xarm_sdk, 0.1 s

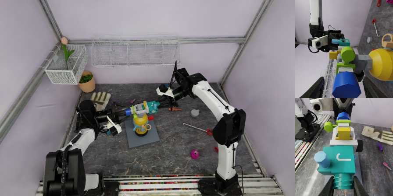R 348 -4 265, -19 84 -51, 97 23 2, 33. L 304 160 266, 22 -97 -2, -9 0 -100, 62. Camera -110 67 878, 63 -2 -77, -2 -100 0
right.set_servo_cartesian([348.3, -4.2, 264.9, 178.1, -59.4, 105.1])
right.set_gripper_position(303)
left.set_servo_cartesian([303.7, 160.1, 265.6, -91.1, -5.2, -166.9])
left.set_gripper_position(571)

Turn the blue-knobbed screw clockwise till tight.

right.set_servo_cartesian([347.4, -0.2, 264.2, 177.3, -59.9, 106.2])
right.set_gripper_position(0)
left.set_servo_cartesian([303.6, 161.0, 258.6, -91.7, -36.8, -165.3])
left.set_gripper_position(575)
